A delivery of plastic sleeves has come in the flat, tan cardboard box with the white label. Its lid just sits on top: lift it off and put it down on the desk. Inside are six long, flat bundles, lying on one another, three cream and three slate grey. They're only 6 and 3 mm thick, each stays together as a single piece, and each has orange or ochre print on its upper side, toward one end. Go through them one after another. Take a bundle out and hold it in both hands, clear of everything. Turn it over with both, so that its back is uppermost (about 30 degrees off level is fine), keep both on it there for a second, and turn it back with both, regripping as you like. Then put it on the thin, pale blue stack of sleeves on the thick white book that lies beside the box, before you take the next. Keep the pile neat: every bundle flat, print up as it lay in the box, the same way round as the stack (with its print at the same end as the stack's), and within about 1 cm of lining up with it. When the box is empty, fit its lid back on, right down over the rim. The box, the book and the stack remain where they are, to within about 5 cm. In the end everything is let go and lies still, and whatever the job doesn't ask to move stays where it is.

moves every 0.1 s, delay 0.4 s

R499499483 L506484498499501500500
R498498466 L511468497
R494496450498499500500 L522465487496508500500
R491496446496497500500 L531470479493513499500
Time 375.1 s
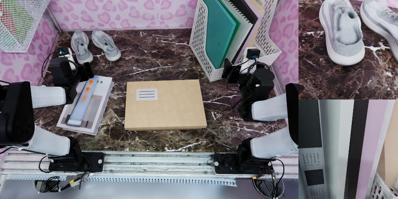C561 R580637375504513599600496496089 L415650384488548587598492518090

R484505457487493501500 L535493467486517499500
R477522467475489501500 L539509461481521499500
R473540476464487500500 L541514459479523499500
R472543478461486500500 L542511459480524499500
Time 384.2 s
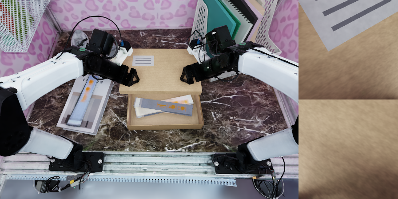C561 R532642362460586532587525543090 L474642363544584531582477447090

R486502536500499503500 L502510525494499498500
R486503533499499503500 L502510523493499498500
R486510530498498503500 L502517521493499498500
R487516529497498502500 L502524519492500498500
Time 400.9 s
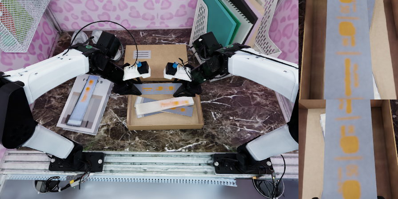C561 R517642343437577501503501600045 L485641344564577497495500400044

L499501501500500501514
L499501501500500501510
L500501501500500500507
hold
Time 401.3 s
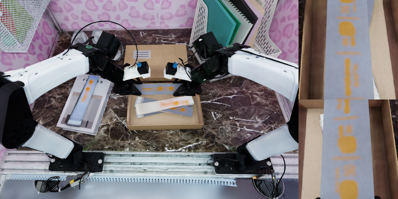C561 R517642343437577501503501600044 L485641344564577497495500400044

hold
hold
L502503500499501500500
L503506500498501501500
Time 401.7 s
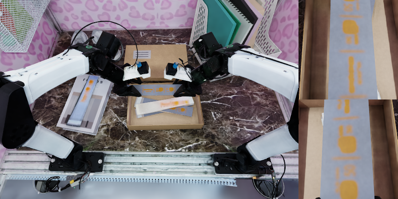C561 R517642342437578500503503600044 L485641344563577497495500400054

L503506500
L502505501
R500498501 L502503501
L502502501
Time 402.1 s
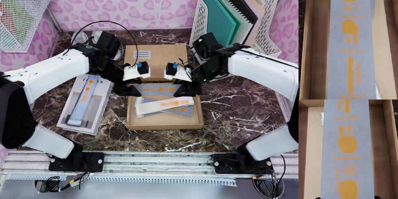C561 R517642342437578500504503600044 L485641344563577497495500400054

L502502501
L502502501
L502501501
L502500501
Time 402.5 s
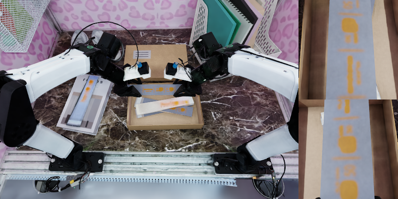C561 R517642342437578500504503600044 L485642344563578496495499400054

L502498501
L501498501
L500498501
hold
hold
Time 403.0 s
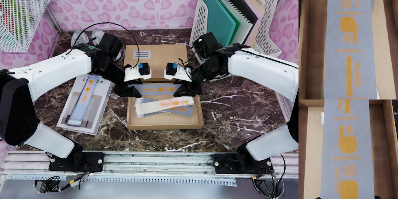C561 R517642342437578500504503600044 L486643344562578495495498400054

L500500500500500500471
L500500500500500500471
L500500501500500500482
L500500500500500500482
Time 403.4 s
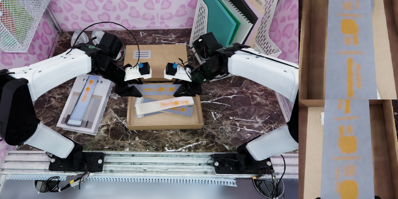C561 R517642342437578500504503600044 L486643344563578496495499400054

L500500500500500500482
R500496502503499501490 L500496502503500500490
R500493503506499501490 L500492504506500500490
R499483507514499501490 L500483508514500500490
R498475511520499501490 L499474511520500500490
R497463517530499501490 L497462516530499501490
R497457521536498501490 L497455520536499501490
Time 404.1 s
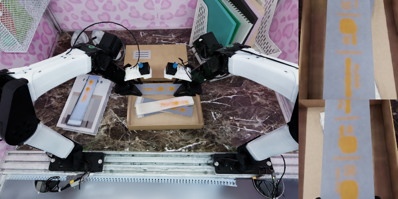C561 R517642342438578501504502600044 L486642344563578496494499400044

R497453525540498501490 L497452523540499501490
R497453527542499500490 L497452525542499501490
R497454527543499500490 L496454526543499501490
R497454528543499500490 L496454526543499501490
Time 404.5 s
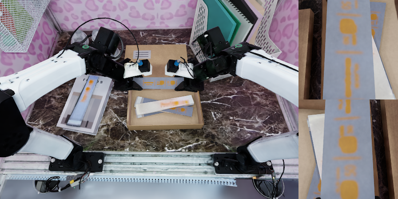C561 R518633345438577518505481598044 L487634347564576512494520402044

R497452529544499499490 L497451527544499502490
R496449529545499499490 L497448528545499502490
R497447529546500499490 L497447527546499502490
R496447528546500499490 L497446526547499502490
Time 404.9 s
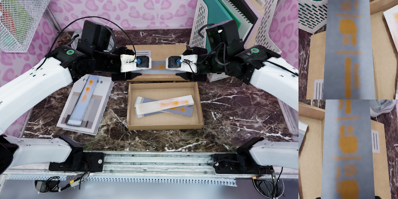C561 R518617352439561550503439579044 L487617354565562544495561421044

R496445527547500499490 L497445525547498501490
R496443527548500499490 L497442524548498501490
R497442526548500499490 L497441524549499501490
R496441526548499499490 L498440523549499502490
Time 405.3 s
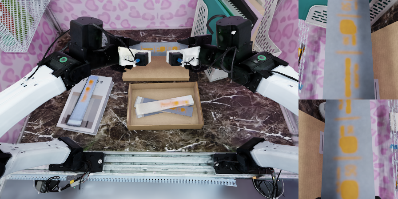C561 R518605359439540568503415553044 L487605361566542563496585448044

R496443525548500499490 L499442522548499502490
R496444523548499499490 L499443519548499502490
R496443520548500499490 L499442516549500502490
R496440518549500499490 L499439514550500502490
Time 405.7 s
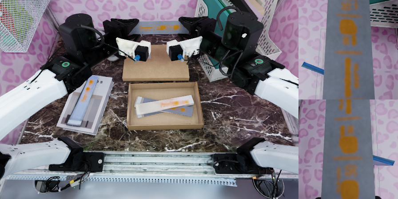C561 R518588368440505580500400506044 L487588370566506575498600494044

R496435515551500499490 L499434511551500502490
R497433512552500500490 L500432508552500502490
R497436509551500500490 L500435506552500502490
R497440508550500499490 L501439504551500502490
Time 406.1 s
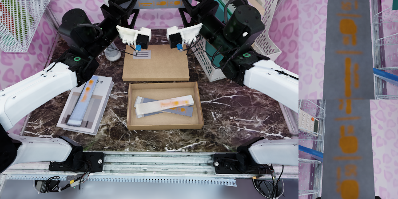C561 R519577377439478576499404472044 L488576378565479573499596529044

R497451504544500499490 L501449501544500502490
R497460502538500499490 L501458498538499502490
R497475499528500500490 L501473495528499503490
R497486500520500500490 L501483496520499503490
